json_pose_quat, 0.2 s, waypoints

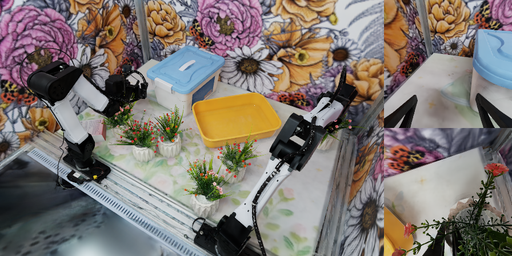R 588 -421 99, 54 6 -84, -20 -96 -20, 11. L 395 353 130, 94 27 -21, 28 -96 1, 95. Camera -265 -341 810, 59 35 -73, 51 -86 0
{"right": {"position": [0.588, -0.421, 0.099], "rotation": [0.066, -0.950, 0.125, -0.278], "gripper": 0.011}, "left": {"position": [0.395, 0.353, 0.130], "rotation": [0.087, -0.768, -0.111, -0.624], "gripper": 0.095}}

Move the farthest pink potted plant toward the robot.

{"right": {"position": [0.568, -0.419, 0.126], "rotation": [0.063, -0.949, 0.123, -0.283], "gripper": 0.000}}
